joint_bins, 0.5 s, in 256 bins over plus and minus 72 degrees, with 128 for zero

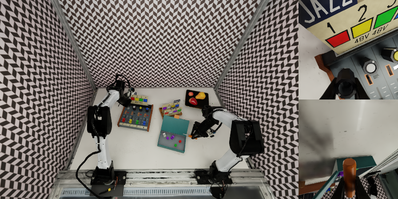R joints -1 96 58 -66 -30 86, 227 -222 69, -21 49 -85, -97 -4 22, 15. L joints -5 119 99 -49 9 29, 480 232 95, 32 -21 -92, -59 -81 -2, 27. Camera -123 71 879, 64 0 -77, -1 -100 0

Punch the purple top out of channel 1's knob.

128 128 128 128 128 128 0 128 128 128 128 128 127 0
